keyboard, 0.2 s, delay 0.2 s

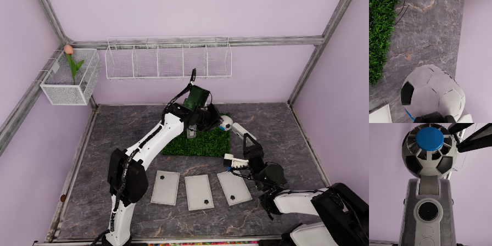R 239 669 475, -18 -16 97, -25 -95 -21, 46. L 135 640 541, 68 64 36, 64 -76 12, 18. Camera 878, -1 77 64, 100 1 0

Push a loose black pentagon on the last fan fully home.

R> x45 L> a3 r2 s1 x6
